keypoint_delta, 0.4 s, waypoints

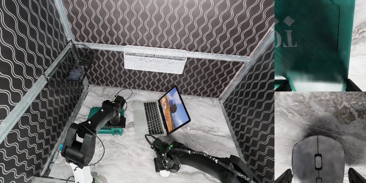R 183 854 204, 2 100 -3, 100 -1 10, 79. L -105 796 423, 0 100 9, 100 0 0, 74. Camera 876, 3 74 68, 100 -3 0

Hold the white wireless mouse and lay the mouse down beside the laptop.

R499500501494499501503501504 L502526495494499499503499499
